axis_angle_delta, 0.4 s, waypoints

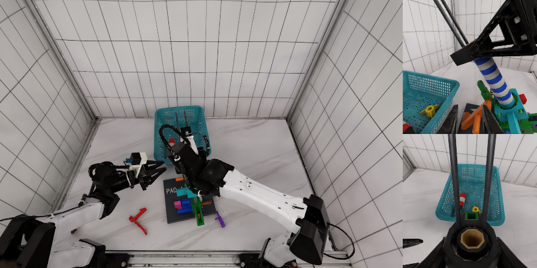R 305 -11 283, 83 19 -52, 23 -97 1, 54. L 279 84 226, 42 -91 -1, -91 -42 1, 26. Camera -123 -60 886, 65 0 -76, 0 -100 0

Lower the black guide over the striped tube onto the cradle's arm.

right position: -0.6 -0.5 -0.9; rotation: 0.48 -0.06 -0.88 1.6; gripper: 4.2
left position: 0.0 0.0 0.1; rotation: -0.71 0.34 0.62 0.3; gripper: 2.6
